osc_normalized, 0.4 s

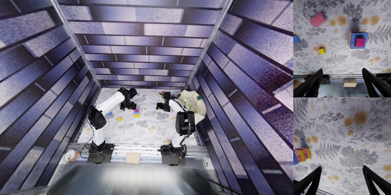R 358 -222 100, 19 26 -95, -5 -96 -27, 93. L 303 93 168, -1 0 -100, -1 -100 0, 93. Camera -126 -69 894, 63 0 -78, 2 -100 2

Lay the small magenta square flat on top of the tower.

done
